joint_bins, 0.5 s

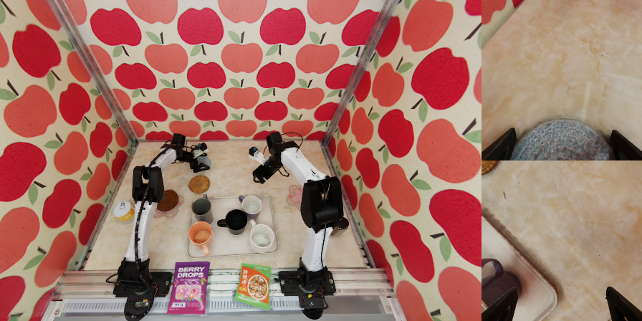R joints 14 111 94 -56 -16 -31, 411 -155 118, 20 33 -92, 74 -67 -8, 91. L joints -5 154 131 -41 49 59, 575 127 15, 22 -77 -60, -97 -26 -3, 92. Camera -126 -50 868, 64 -1 -77, -1 -100 1

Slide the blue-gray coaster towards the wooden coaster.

150 139 141 141 123 138 254 142 133 141 111 129 140 255
